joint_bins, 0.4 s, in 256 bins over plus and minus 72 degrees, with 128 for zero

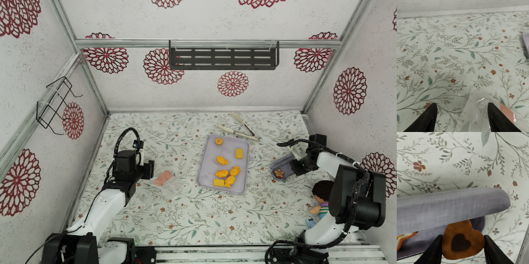R joints -16 97 56 -27 -1 -37, 358 -404 45, 40 -10 -91, 31 -92 24, 50. L joints -4 66 31 -2 3 2, 337 271 125, 80 -11 -59, -14 -99 1, 62. Camera -139 59 877, 65 -1 -76, -1 -100 0

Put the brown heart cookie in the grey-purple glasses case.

128 132 125 135 128 128 123 128 128 128 128 128 128 167
